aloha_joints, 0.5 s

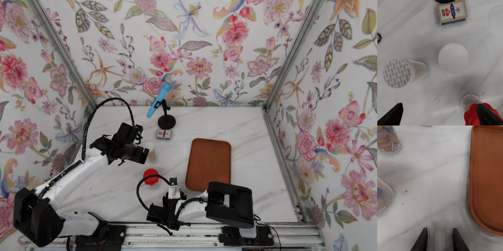R joints 82 108 51 -19 53 70, 177 1 29, 81 3 -58, 5 -100 3, 31. L joints -27 78 65 -49 -8 -7, 305 178 167, 48 -8 -87, -28 -96 -7, 93. Camera -130 -66 898, 63 1 -78, 1 -100 -1
[-0.466, 1.365, 1.129, -0.856, -0.135, -0.127, 1.00, 1.426, 1.888, 0.893, -0.323, 0.931, 1.218, 0.34]

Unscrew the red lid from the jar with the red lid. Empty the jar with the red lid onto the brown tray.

[-0.594, 1.501, 1.295, -1.223, -0.050, -0.143, 0.95, 1.553, 2.071, 1.015, -0.089, 1.234, 1.120, 0.79]
